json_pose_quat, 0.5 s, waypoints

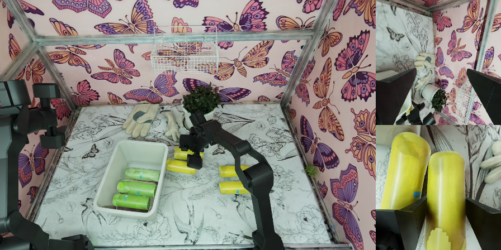R 405 -56 36, 13 40 -91, 99 -9 10, 52. L 357 340 374, 78 -2 -62, 62 -3 78, 86. Camera -121 -52 883, 63 0 -77, -2 -100 -1
{"right": {"position": [0.405, -0.056, 0.036], "rotation": [0.104, -0.714, -0.667, -0.185], "gripper": 0.052}, "left": {"position": [0.357, 0.340, 0.374], "rotation": [0.309, 0.648, 0.625, 0.307], "gripper": 0.086}}

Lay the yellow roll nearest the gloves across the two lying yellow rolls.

{"right": {"position": [0.400, -0.063, 0.068], "rotation": [0.090, -0.765, -0.607, -0.194], "gripper": 0.038}, "left": {"position": [0.357, 0.340, 0.375], "rotation": [0.309, 0.649, 0.624, 0.307]}}
